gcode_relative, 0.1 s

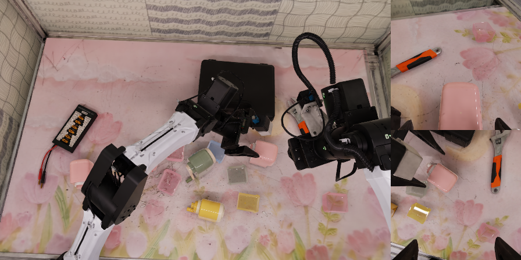R 295 -218 251, 23 10 -97, 36 -93 -1, 77. L 354 -134 109, -18 -84 -52, -98 22 0, 77. Camera 77 22 911, 35 1 -94, 5 -100 0

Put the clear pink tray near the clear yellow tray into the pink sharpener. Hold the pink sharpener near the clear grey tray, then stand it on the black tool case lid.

T1 G91 G1 X-3.4 Y-4.3 Z2.2 A0.3 B-0.7 C-3.9 S76.6
T2 G91 G1 X0.4 Y-0.2 Z0.5 A0.0 B0.0 C0.0 S76.1
